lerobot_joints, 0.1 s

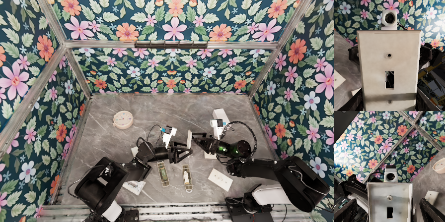R joints 27 78 17 81 -41 64, 240 -60 271, 35 91 24, 66 -6 -75, 91. L joints -40 92 28 76 49 -58, 206 -33 236, 1 -99 11, -66 8 75, 66. Camera -108 106 923, 61 -8 -79, -11 -99 2
{"right_j1.pos": 26.8, "right_j2.pos": 78.3, "right_j3.pos": 16.7, "right_j4.pos": 80.8, "right_j5.pos": -40.7, "right_j6.pos": 63.8, "right_grip.pos": 99, "left_j1.pos": -40.2, "left_j2.pos": 92.5, "left_j3.pos": 28.3, "left_j4.pos": 75.8, "left_j5.pos": 48.6, "left_j6.pos": -58.2, "left_grip.pos": 72}

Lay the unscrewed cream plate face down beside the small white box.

{"right_j1.pos": 28.3, "right_j2.pos": 80.8, "right_j3.pos": 17.9, "right_j4.pos": 82.5, "right_j5.pos": -38.5, "right_j6.pos": 64.2, "right_grip.pos": 100, "left_j1.pos": -40.2, "left_j2.pos": 92.5, "left_j3.pos": 28.3, "left_j4.pos": 75.7, "left_j5.pos": 48.6, "left_j6.pos": -58.2, "left_grip.pos": 28}
